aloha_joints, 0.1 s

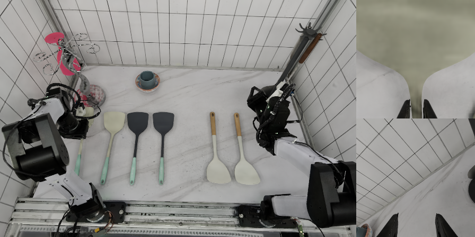R joints 6 77 34 33 6 41, 417 -279 206, 98 -1 -20, -13 -77 -63, 38. L joints 23 97 62 -52 3 20, 279 418 51, 6 -2 -100, 5 -100 2, 13. Camera -126 30 850, 54 -1 -84, 2 -100 2
[0.399, 1.700, 1.087, -0.904, 0.047, 0.346, 0.14, 0.102, 1.352, 0.586, 0.572, 0.100, 0.721, 0.41]

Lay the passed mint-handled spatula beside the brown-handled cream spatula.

[0.396, 1.754, 1.053, -0.888, 0.015, 0.370, 0.00, 0.102, 1.352, 0.586, 0.572, 0.100, 0.721, 0.42]
